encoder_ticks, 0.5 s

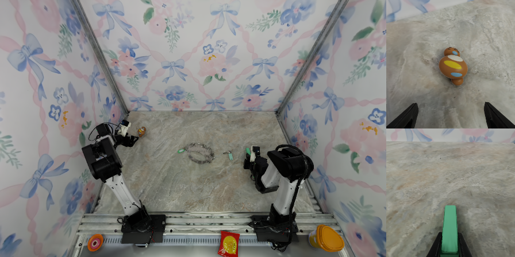R joints 12 113 14 76 11 5, 363 -267 17, 92 -2 -40, -2 -100 1, 16. L joints 31 121 79 -14 41 43, 474 468 61, 70 -34 -63, -42 -91 2, 79. Camera -123 75 886, 63 0 -78, 0 -100 0
2179,3338,2210,2911,2178,2105,16,2395,3422,2945,1888,2515,2537,79

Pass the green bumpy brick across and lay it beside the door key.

2179,3360,2213,2936,2174,2100,0,2394,3418,2942,1907,2531,2537,80
